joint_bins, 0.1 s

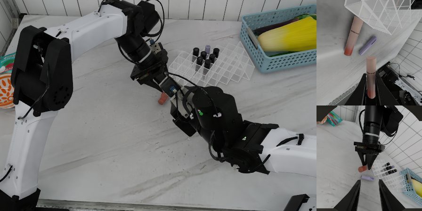R joints 53 71 32 15 23 -20, 276 -49 158, 81 43 -39, 58 -68 46, 43. L joints -28 132 116 -71 39 -29, 353 -11 99, -27 -57 -78, 8 -82 57, 18. Camera -149 -21 728, 57 4 -82, 6 -100 -1

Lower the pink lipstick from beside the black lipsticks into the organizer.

129 128 128 129 128 128 112 127 130 130 128 134 112 15
